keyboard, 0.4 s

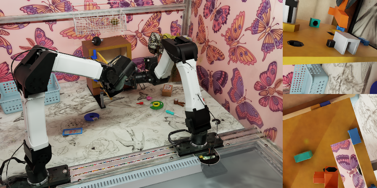R -117 582 1124, -99 10 -5, 11 95 -30, 12. L -149 520 975, -30 46 84, 44 84 -30, 3. Camera 715, 0 51 86, 100 0 0

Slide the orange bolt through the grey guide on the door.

R> a7 s3 x12 L> x1
